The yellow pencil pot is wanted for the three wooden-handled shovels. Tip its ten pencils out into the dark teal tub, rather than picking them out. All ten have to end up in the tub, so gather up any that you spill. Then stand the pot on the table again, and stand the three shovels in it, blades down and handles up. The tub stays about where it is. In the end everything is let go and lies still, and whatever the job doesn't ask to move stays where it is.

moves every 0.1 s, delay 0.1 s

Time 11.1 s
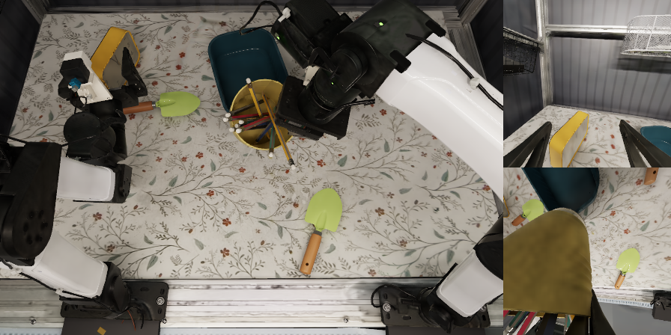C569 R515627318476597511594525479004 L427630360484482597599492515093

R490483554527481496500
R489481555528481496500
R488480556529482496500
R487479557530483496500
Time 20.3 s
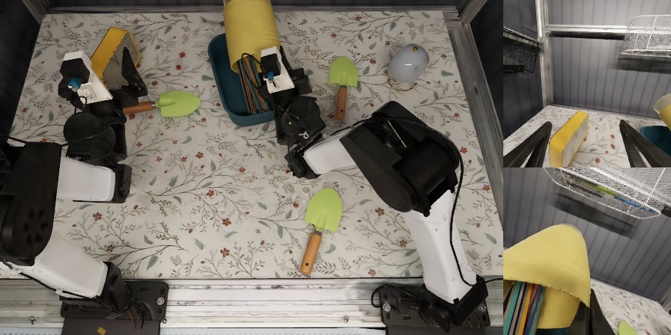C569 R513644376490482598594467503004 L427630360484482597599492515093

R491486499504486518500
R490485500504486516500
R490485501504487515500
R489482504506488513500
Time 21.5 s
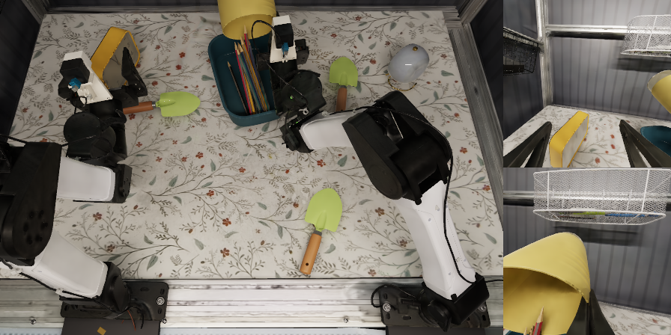C569 R510631388486464592599492512003 L427630360484482597599492515093

R486495518505500490500
R487502511502499491500
R488505506500498492500
R489507503499497493500
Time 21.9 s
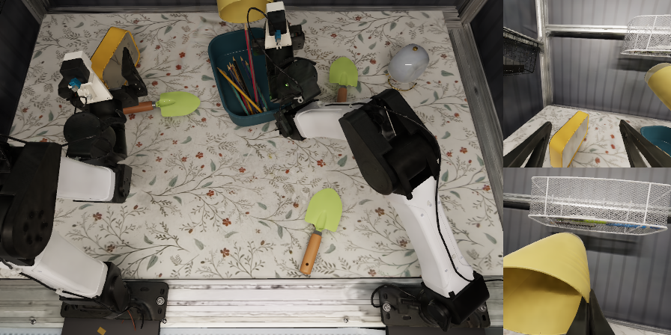C569 R509627393489459591599488507003 L427630360484482597599492515093

R489506502500497494500
R489505502500496495500
R489505502500496495500
R490504502500497496500
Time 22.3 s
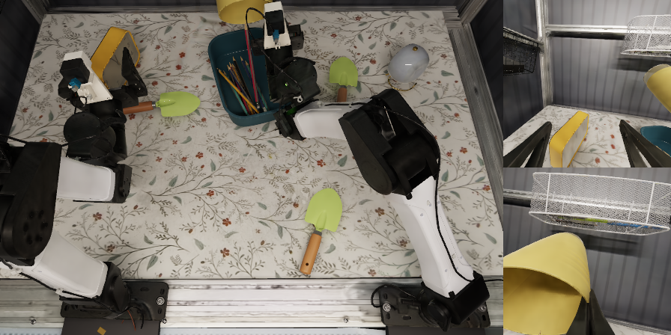C569 R508627393488460591599486507003 L427630360484482597599492515093

R493503501500498497500
R496501500
R498499500
R499498499
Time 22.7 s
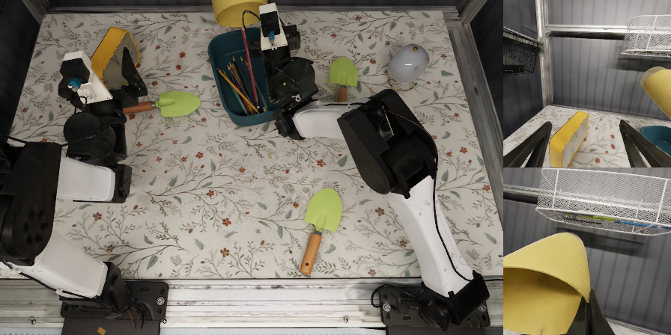C569 R506629394484461591598482510003 L427630360484482597599492515093

hold
hold
hold
hold
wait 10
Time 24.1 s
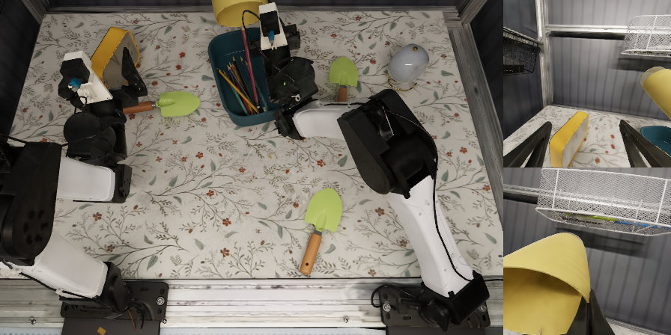C569 R506629394484461591598483510003 L427630360484482597599492515093

hold
R500498502501499500490
R499497504500499500514
R497495507500499500496
R496497510499499499495
R496507511496499497495
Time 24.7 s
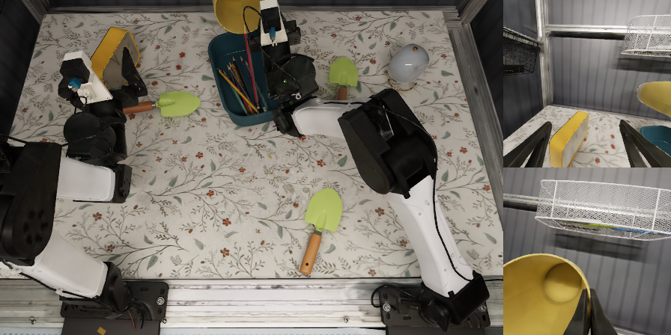C569 R506626394485458590598484509006 L427630360484482597599492515093

R496499509499499499495
R496497509
R495500510
R495505511497499497494
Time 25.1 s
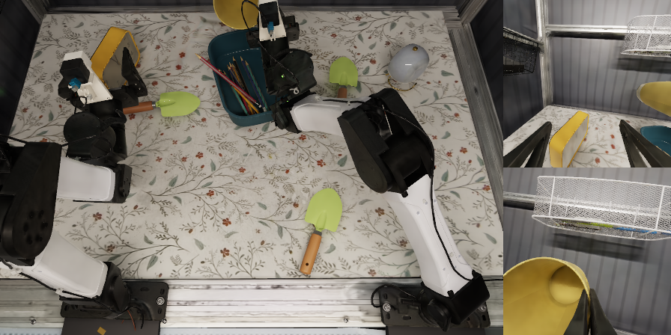C569 R505624396486457589599485509006 L427630360484482597599492515093

R495508512496499497494
R496510510496499497494
R497510508496499497494
R498510506496499497494
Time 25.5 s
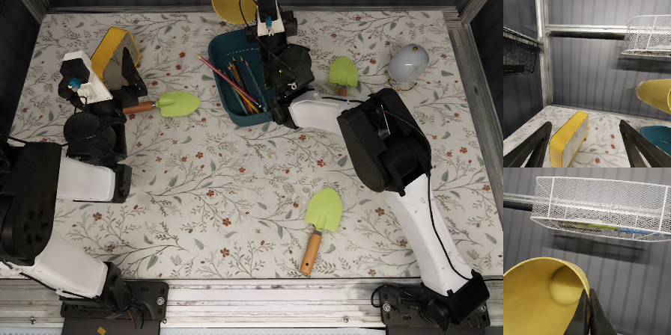C569 R505623398486457589599485508006 L427630360484482597599492515093

R498508505496499497494
R498508505497499497494
R499507505497499497494
R499506504498499498494
